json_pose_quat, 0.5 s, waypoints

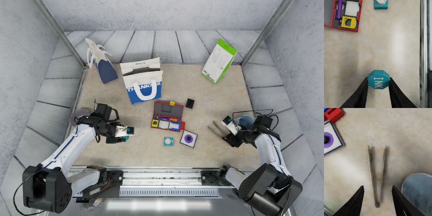R 211 -358 61, 32 28 -90, 65 -76 0, 58. L 197 203 79, 0 -42 -91, -100 0 0, 40. Camera 0 0 850, 43 0 -90, 0 -100 0
{"right": {"position": [0.211, -0.358, 0.061], "rotation": [0.076, -0.914, -0.341, -0.206], "gripper": 0.058}, "left": {"position": [0.197, 0.203, 0.079], "rotation": [0.152, 0.689, -0.692, 0.154], "gripper": 0.040}}

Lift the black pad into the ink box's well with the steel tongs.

{"right": {"position": [0.217, -0.351, 0.033], "rotation": [0.077, -0.913, -0.344, -0.207]}, "left": {"position": [0.198, 0.203, 0.080], "rotation": [0.152, 0.690, -0.691, 0.154], "gripper": 0.000}}
